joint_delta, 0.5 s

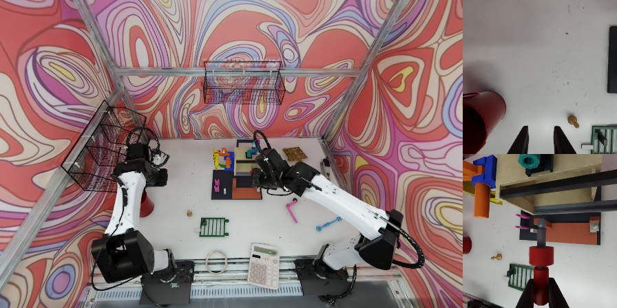R joints 48 84 83 -51 7 49, 277 -39 250, 50 36 -79, 2 -92 -40, 12. L joints 12 79 74 -62 7 11, 309 347 201, 41 -5 -91, 0 -100 5, 22. Camera -123 65 890, 64 -2 -77, -2 -100 1

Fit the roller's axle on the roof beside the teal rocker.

R493503509533483524488 L500500500500500500501
